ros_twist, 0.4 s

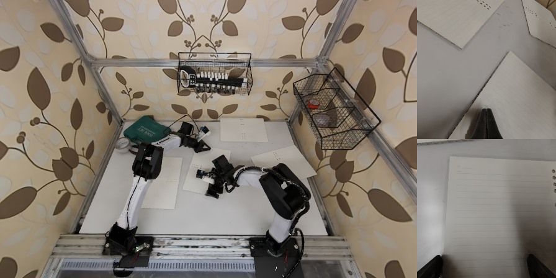R 270 -32 19, 17 52 -84, 98 -20 7, 93. L 503 -27 17, 6 -83 -56, -85 -34 41, 0. Camera -142 -38 884, 64 1 -77, 1 -100 -1

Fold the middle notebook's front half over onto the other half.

right_twist: {linear: {x: 0.000, y: 0.001, z: 0.003}, angular: {x: -0.01, y: 0.00, z: 0.00}}
right_gripper: {position: 0.093}
left_twist: {linear: {x: 0.005, y: -0.003, z: 0.000}, angular: {x: 0.00, y: 0.01, z: -0.01}}
left_gripper: {position: 0.000}
